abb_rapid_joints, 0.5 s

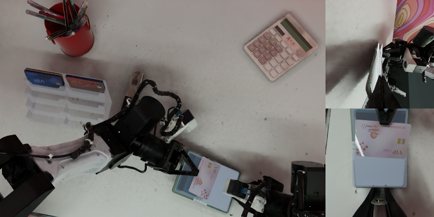R joints 10 76 20 -19 -37 -65, 177 -170 16, 10 63 -77, 98 -18 -1, 21. L joints -40 111 47 17 57 -50, 208 -54 61, -26 -88 -40, -5 -40 92, 0. Camera 158 -5 817, 23 6 -97, 18 -98 -1
T_ROB_R: MoveAbsJ [9.7,75.8,20.2,-19.2,-36.9,-65.2], vmax, fine, tool0;
T_ROB_R: g_MoveTo 20.6;
T_ROB_L: MoveAbsJ [-40.3,111.3,47.2,16.8,57.3,-50.4], vmax, fine, tool0;
T_ROB_L: g_MoveTo 0.1;

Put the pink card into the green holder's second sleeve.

T_ROB_R: MoveAbsJ [9.8,76.0,20.4,-19.4,-36.5,-65.6], vmax, fine, tool0;
T_ROB_R: g_MoveTo 0.0;
T_ROB_L: MoveAbsJ [-42.5,111.5,44.7,24.4,54.2,-54.6], vmax, fine, tool0;
T_ROB_L: g_MoveTo 0.0;
